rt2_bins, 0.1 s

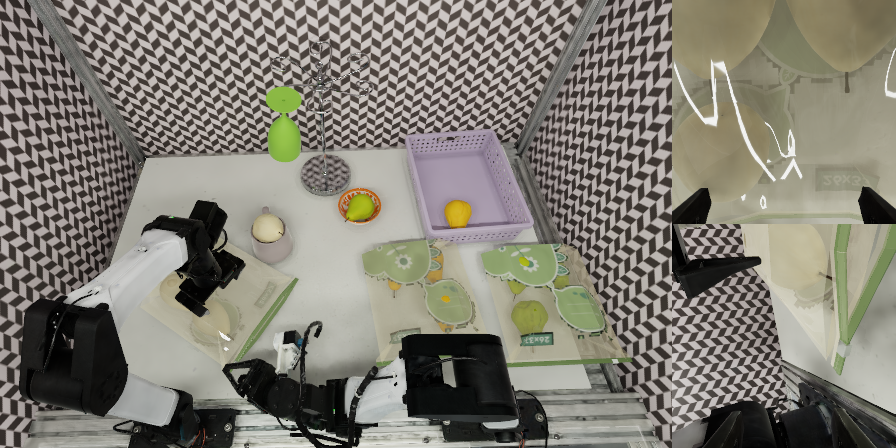R 80 189 92, 40 86 -31, -17 -27 -95, 52. L 256 249 84, 0 0 -100, 83 -56 0, 92. Camera -88 -14 861, 55 0 -83, -2 -100 -2

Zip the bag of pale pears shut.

0 128 128 129 128 128 128 116 128 128 128 128 128 128 6
